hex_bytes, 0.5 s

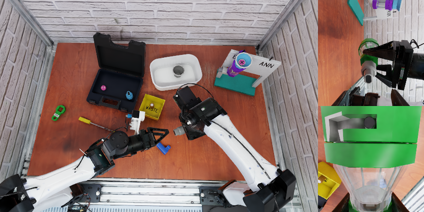R 123 746 180, -1 100 7, 36 7 -93, 44. L 19 716 149, 90 24 36, 26 -97 2, 56. Camera 911, 1 94 34, 100 -1 0

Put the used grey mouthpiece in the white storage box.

7FB7F97FD8097F07FEFFF7717D88798407EA7BB5F3
